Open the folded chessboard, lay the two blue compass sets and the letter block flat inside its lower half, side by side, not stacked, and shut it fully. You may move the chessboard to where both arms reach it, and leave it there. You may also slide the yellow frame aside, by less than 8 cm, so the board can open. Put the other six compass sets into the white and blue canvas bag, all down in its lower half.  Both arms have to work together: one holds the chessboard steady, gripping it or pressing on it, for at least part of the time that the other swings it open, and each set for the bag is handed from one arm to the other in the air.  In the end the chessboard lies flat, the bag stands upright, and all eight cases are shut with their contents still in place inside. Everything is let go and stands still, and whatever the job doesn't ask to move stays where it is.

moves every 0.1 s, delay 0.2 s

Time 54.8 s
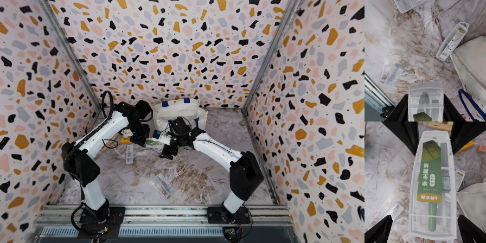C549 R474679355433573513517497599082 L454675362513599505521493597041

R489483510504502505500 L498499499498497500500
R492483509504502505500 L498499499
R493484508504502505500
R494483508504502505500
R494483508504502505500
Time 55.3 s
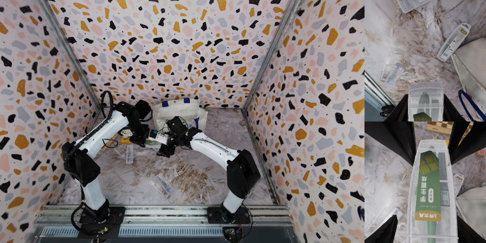C549 R472678356433573514517496598073 L454674361513599503519494598041

R494484508504502505500
R494484508504502505500
R495485507503501504500
R496487505503501503500
R498492502
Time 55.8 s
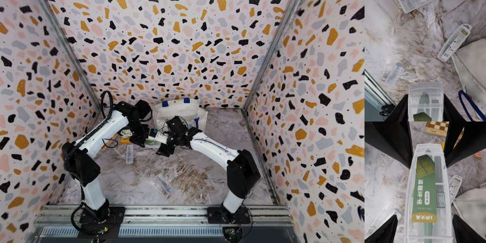C549 R471676357432571516518495598073 L454674361513599503518495598041

R500498500
hold
hold
hold
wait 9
R501502499
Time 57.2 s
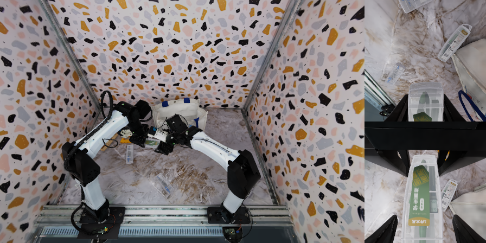C549 R470674358430569518519493598073 L454674361513599503518495598041

R501502499
hold
hold
hold
R501500499499500500461
R501500498499500500461
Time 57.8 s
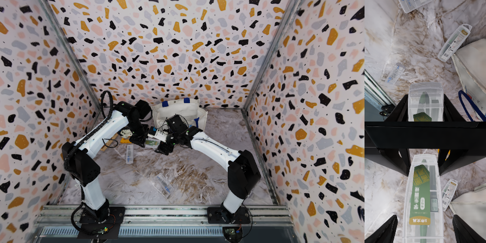C549 R470674358430569518519494598073 L454674361513599503518495598041

R501499498499500500480
R501499499500500500494
R501499499500500500494
R501499499500500500494
R501499499500500500504 L500500500500500500524
L500500500500500500524
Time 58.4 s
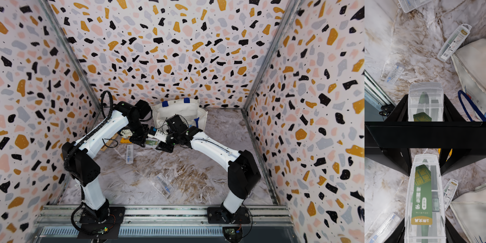C549 R470674358430570518519494598041 L454674361513599503518494598041

L495501502500502500515
R499498501 L489502504501504500500
R508497495500497500500 L477505510502507499500
R518496489499495499500 L468510515503509499500
R527476487502487502500 L473523529503514497492
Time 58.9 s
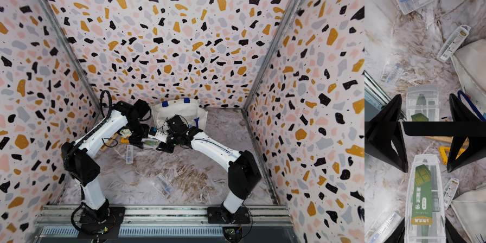C549 R471674357431570517519495598041 L451675363514599503519494598064

R532456487506480506500 L483532542505519496492
R524431508515476511500 L500543552506524494495
R513412526524474517500 L512552556506526494500
R506416552528478517500 L521548553509528493500
R505437570527483513500 L525541550512529493500
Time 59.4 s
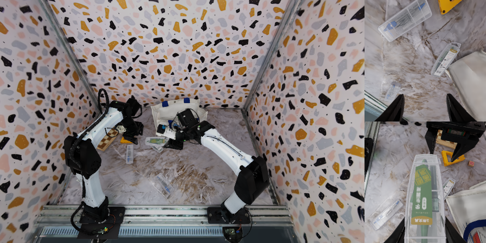C549 R482655358424563515504482598041 L443689377517598500535494593056

R509473585523489507500 L525530540512528494500
R513493591521492504500 L524523532512525495500
R518512592521494502500 L520516520508519497500
R521520592522495500500 L515510512506513498500
R521545581515495496500 L512505507504508498500
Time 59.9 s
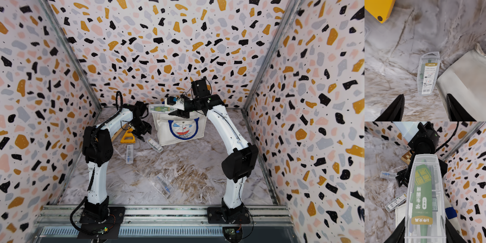C549 R487637393416546527498448585041 L449704390523597502559484579056

R520564572509496493500 L509502504503505499500
R515589547495498486500 L506502503502503499500
R511605527485501481500 L506502503502503499500
R506610510480505476500 L506502503502503499500
R502610500479508472500 L505502503
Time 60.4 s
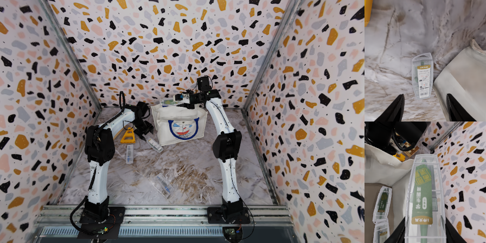C549 R495660419421553530491442581041 L451704391524597503563482575056

R496601493481509472500 L505502502
R493597490482510473500 L503502501
R494584492486509477500 L502501500
R497571497489509482500
R501555499492507487500
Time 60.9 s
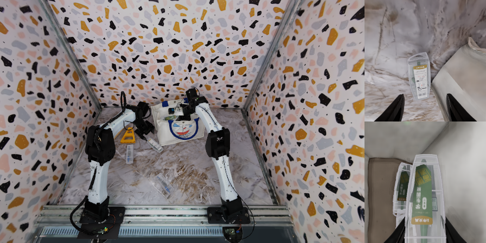C549 R491691417444580523483462591041 L452705392525597504565480573056

R502544499494505491500
R502535499495504494500
R500530499495502496500
R499524499496501498500
R500524498495501498500
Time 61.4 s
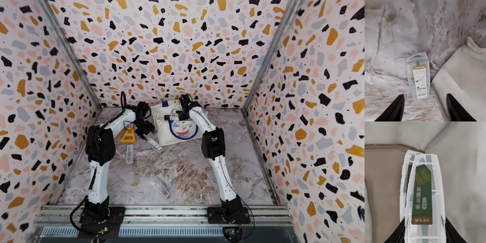C549 R491701416454586522484467593041 L452705392526597504565480573056

R501524498495501498500
R501524498495501498500
R501524498495501498500
R501524498495501498500
R501524498495501498500
R502522497495501497500
R503519496495501497500
R504515495496500496500
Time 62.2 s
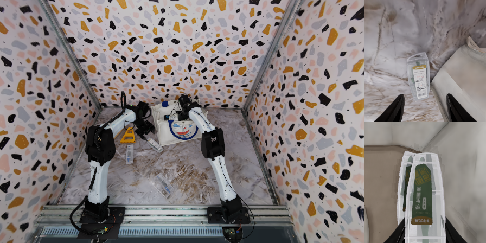C549 R490703417453585522485467593041 L452705392526597504565480573056

R504510495497500497500
R504505495498500497500
R504505495498500497500
R504505495498500497519 L501508503501499500500
R504505496498500497520 L502516506503499499500
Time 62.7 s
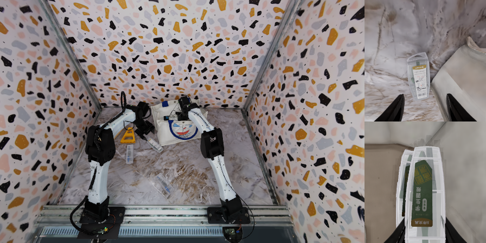C549 R490705417453586521485469594041 L452705392526597504565480573056

R502503497499499499513 L502526505
R497492503502499503500 L502532504
R497491504502499503500 L502530505502500499500
R497492504502499503500 L502528505
R503480501500499504500 L502523505501499500500
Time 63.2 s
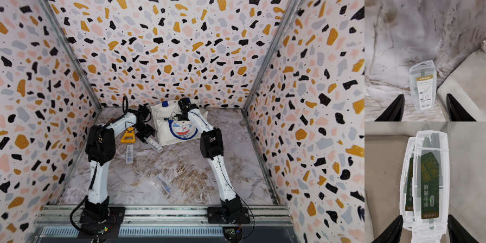C549 R492709414458589518484474595059 L452714391525597503565480573056

R509468499497500506500 L501519503
R507446504500502513500 L501514503
R504427510504505521500 L500512501500499500500
R500416510510505523500 L500509502500499500478
R494401509515503524500 L499509500499499501478
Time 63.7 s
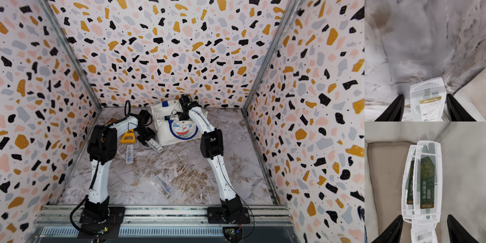C549 R493702415453587516486474596059 L452720391525597504565480573056

R488384505521500524500 L500508501499499500488
R485376502525499524500 L499508500499499500493
R487383488521498522530 L499508498498499501493
R490393477517499520530 L498508497497499501493
R491404464511500520516 L496498492495499502490
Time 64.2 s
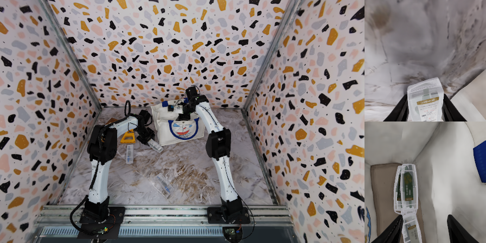C549 R492676416438573529495459591073 L452720391525597504565480573042

R491413452505500519500 L495487487493499503490
R490424441500499518500 L489466480491500504490
R489433434497499517500 L484446475490500505490
R492452428493499514500 L485431470490491505490
R494466427491499512500 L487420463490481505490
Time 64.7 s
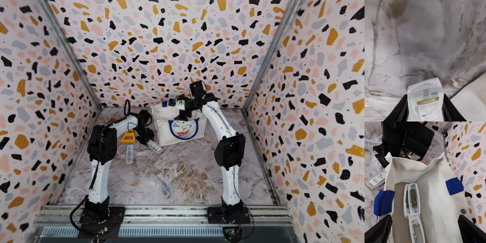C549 R491655398429564529501459591088 L451716387523597496566488575042

R496482431489500510500 L497415458491471503490
R497493436488501509500 L505415457492464501490
R497507447486506507500 L514423457493463499490
R497517457485510505500 L518431458494463497490
R491524471486513503500 L516441464495469496490
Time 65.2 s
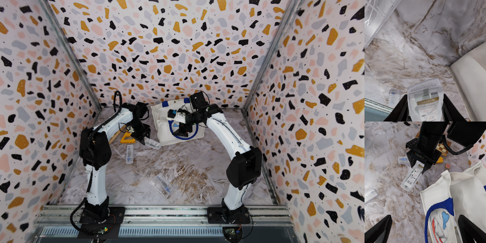C549 R491659370427567515503481598088 L451691375522597492542498591042

R486529482488515501500 L513449470497474495490
R473514495495512502500 L508459479499482495490
R462499503501508504500 L505467484501489496490
R460485511505504506500 L502474490502493497490
R463484513505503507500 L500478493502496497490
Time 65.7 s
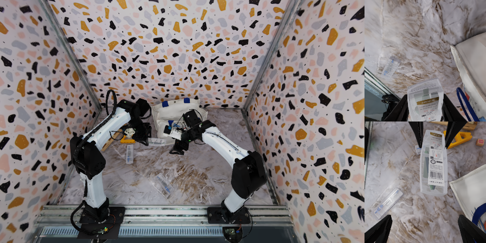C549 R486676358433574507513502599088 L458678366526596494517501598042

R472480514506503507484 L499479495503497497490
R478477512506502507484 L499479495503498497490
R483475511507502507491 L499480495503498497490
R486475510506501507500 L499480495503498497490
R489477508506501507500 L499482496503499498490
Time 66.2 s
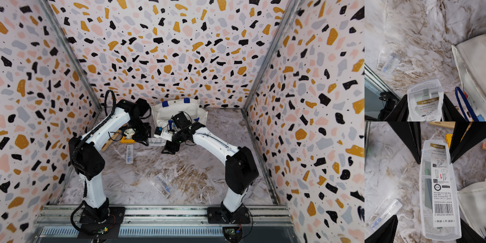C549 R477678359433574507513502599073 L458677365527596495515502599042

R490477508506501507500 L499488497
R491477507505501507500 L500496499
R491477507505501507500 L500503500
R491477507505501507500 L500504501
R492479506505501506500 L500503501
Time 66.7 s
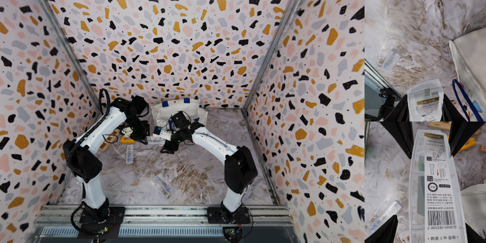C549 R476678359433574508513502599073 L457672364529596498513498599042

R494484504504501505500 L500504501
R497489501502500503500 L501503501
R499492500 L500503501
R500493499 L500503501
R501494498 L500503501
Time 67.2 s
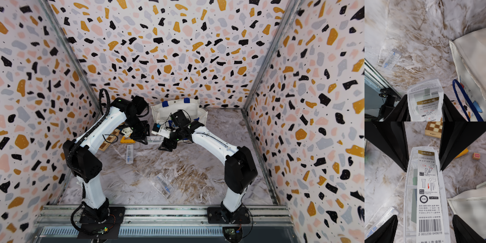C549 R474674362430571511514499599073 L457672364529596498513498599042

R501496498 L500503501
R501497498 L500503501
R501499498 L500503501
L501503501
R501501499 L501503501
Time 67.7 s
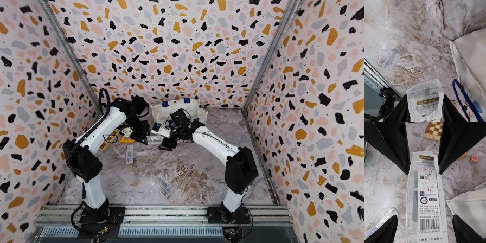C549 R474673361429570511514498599073 L457672364529596498513498599042

R501501499 L500502501
hold
hold
hold
hold
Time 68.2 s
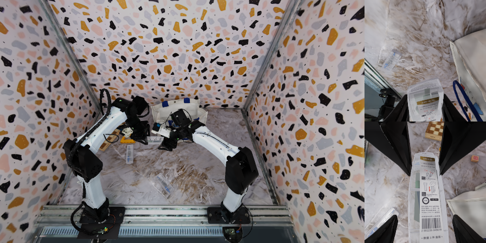C549 R474673361429570511514499599073 L457672364529596497513499599042

R501500500501500500462
R501500501501500500462
R501500501501500500479
R500500500500500500494
R500500500500500500494
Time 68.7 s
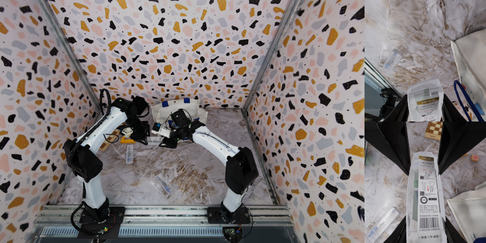C549 R474673361429570511514499599041 L457672364529596497514499599042

R500500500500500500494
R500500500500500500504 L500500502501499500523
L500500501501499500523
L493501502501502500516
L486502500501504500500
R509499495499498500500 L470507504504512502500
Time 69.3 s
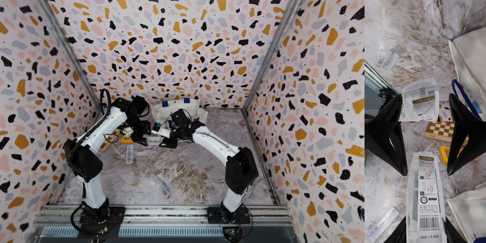C549 R474673361430570511514499599041 L458672365529596498514497599064

R519498489497497499500 L456511510508518503500
R528482478496492501500 L449519514515532507500
R535470469495488503500 L449525516521545510500
R526445488506484509500 L456529514522553513500
R514424511518481515500 L461530514522556514500
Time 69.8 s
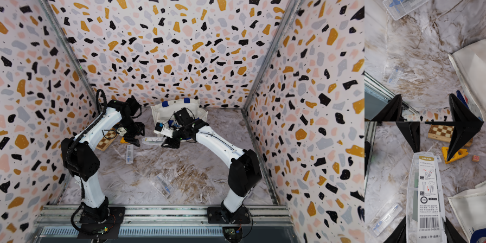C549 R480668357428569507510500600041 L443682368524597498534494594064

R507424545528484516500 L465530515520556515500
R507442565530488513500 L465529515519555516500
R509478583527492506500 L467525514517551516500
R510500593526495501500 L469522512515547515500
R514518595525496498500 L474516509512539513500
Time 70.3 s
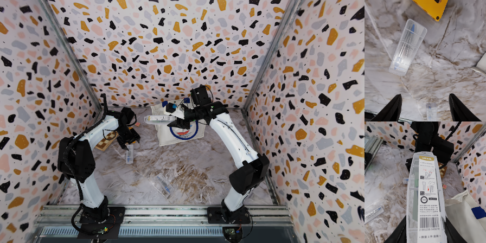C549 R486635374415549519499464593041 L430699370509600502584491554064

R517526594526496496500 L478512507510531511500
R519546585519497493500 L483505504507521508500
R519564578513498489500 L487500502505513505500
R515590555498500484500 L491494503505508503500
R511608536486503480500 L493492503505505502500
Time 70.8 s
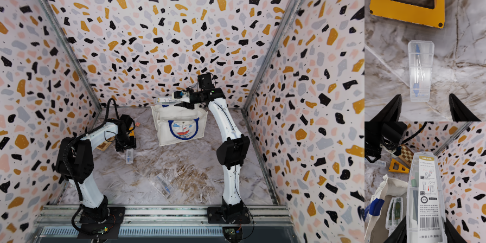C549 R494643409417546531495438579041 L423708369500600505598499522064

R507618514477507475500 L495491502504503502500
R504619501473509471500 L495491502504502502500
R497607492475510472500 L495491501503502501500
R493598488476510473500 L496491501503502501500
R495581488480510478500 L496492500
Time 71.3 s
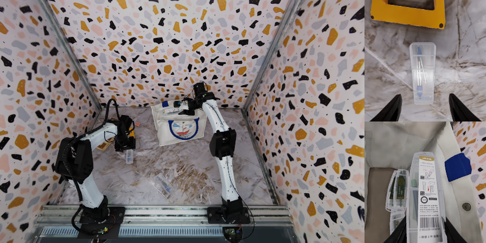C549 R495678418433571524486457589041 L423708370499600507598499518064

R498568492484510482500 L497496500
R503554494487509487500 L498500499
R503543496490507490500 L499502499
R503536496492505492500
R502534496492503494500
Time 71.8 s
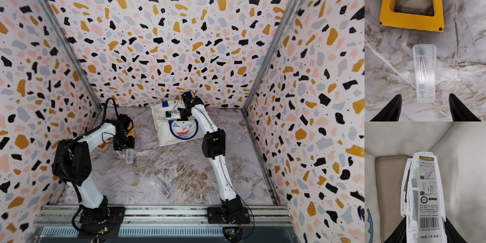C549 R491695415448584518487472595041 L422706370499599510599500517064

R501531495493502495500
R502530496493502495500
R502528496493502496500
R502528496493502496500
R502527496493502496500
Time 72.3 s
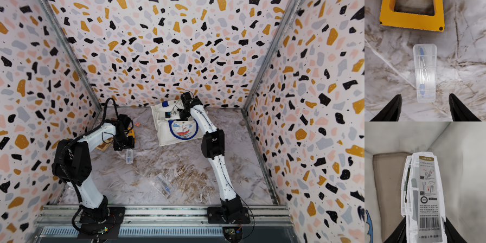C549 R491696415450585518487473595041 L422706370499599510599500517064

R502524496494501496500
R503520495495501496500
R503519495495501496500
R503518495496500496500
R503516495496500496500
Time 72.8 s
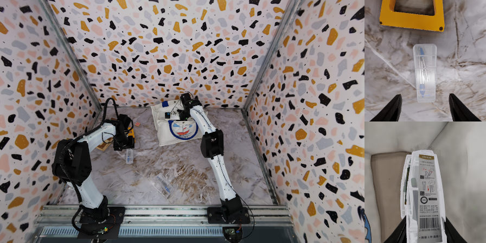C549 R491699415451585516489475596041 L422706370499599510599500517064

R503513494497499497500
R502509495498499497500
R502505496
R501497499
R501494500
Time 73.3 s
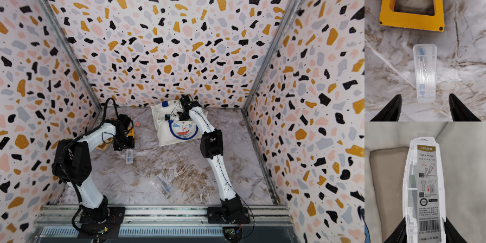C549 R491704414454588514489479597041 L422706370499599510599500517064

R501493501
R501493502
R501493502
R501493502
R500493502
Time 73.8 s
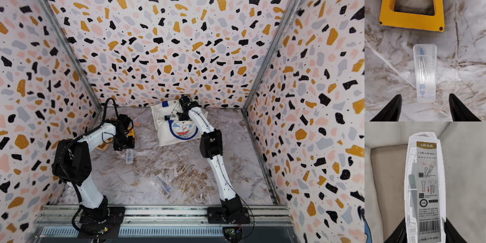C549 R492705413455588513488479597041 L422706370499599510599500517064

R500493502
R500494502
R500494503
R498494503
R498494503
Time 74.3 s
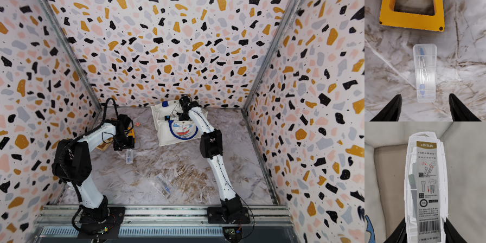C549 R492705412455589512487481597041 L422706370499600510599500517064

R498494503
R498495503501501502519 L501508504502500500500
R497495503501500502519 L502517508504499499500
R497495503501500502513 L502528507504499499500
R498496502 L502533506503500500500
R504490498499499503500 L502530505
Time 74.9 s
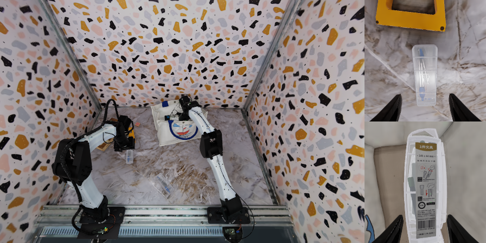C549 R492702413454588514487478597059 L422711370499600510599500517064

R511480495499499505500 L502525506503500500500
R509454506507501511500 L502518506503500500500
R504428517515503516500 L502514506
R499403521524502518500 L501510503502500500500
R495390517528502517500 L501510501501500500500
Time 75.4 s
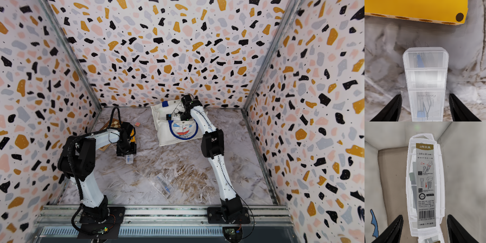C549 R494699414450585514490478597059 L422721369499600509599500517064

R499391506525504515530 L501510501501500500470
R504399499521508513530 L501509501501500500470
R514412488512517512516 L500509499500500500483
R522420479504524511500 L501509498499500500494
R533433467496533512500 L500509496498500500494
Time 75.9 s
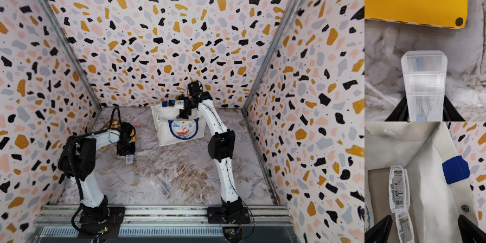C549 R494664415438569537500453588088 L422721370499599510599500517040

R539441459491540513500 L500510494497500500494
R545460449487544513500 L499500488495498501504
R547469448487546513500 L498490482492497501500
R549489447488547513500 L508464480492489501500
R549502447488547512500 L517439479492482501500
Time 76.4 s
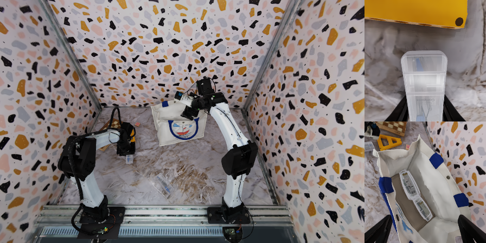C549 R508646395450570551542468585088 L422721369498600510598500517040

R546522448489545511500 L546437486497472501500
R542532452491544511500 L570444491502465501500
R539546457492541510500 L584469486503461501500
R536551462494539509500 L585488482502459500500
R531551468496535508500 L577507483502461501500
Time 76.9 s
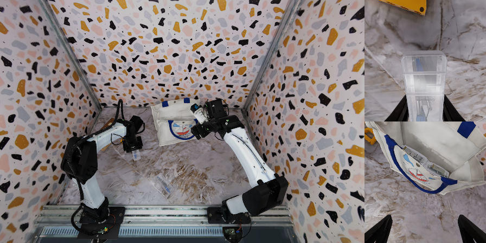C549 R526660369472578555581489557088 L443703366498600507591499541040

R528549472498532507500 L572516485503464501500
R523539479501526506500 L554520490504475501500
R519532484503521505500 L540522496505484500500
R512519492505514503500 L520519501504490500500
R508511497505510502500 L507515505504493500500
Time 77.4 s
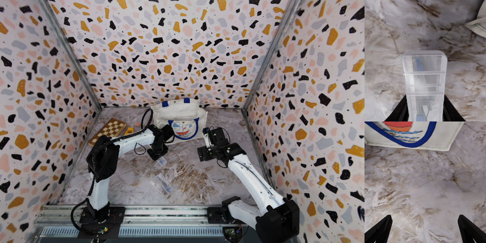C549 R536684352486585551596499528088 L471712357495600505576500566040

R504500503506506501500 L500510504503496501500
R503496506506505500500 L497508500501498502500
R502493507507503500500 L497504500
R502494507507503500500 L497503500
R502494507506503500500 L497501500
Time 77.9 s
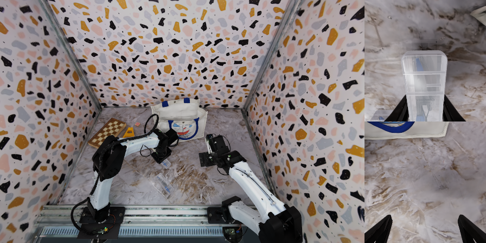C549 R538688349488585551597501522088 L473716358496600507572499569040

R502494507506503500500 L497501500
R501495506505502500500 L497501500
R501496504504501500500 L497501500
R501498502 L497501499
L498500499
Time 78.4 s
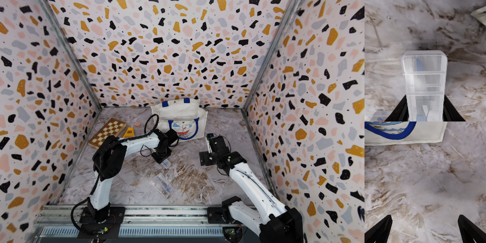C549 R538687350489583555598500520088 L473717358495600507572499569040

L498500499
L499500498
L499500498
L499500498
L499500498
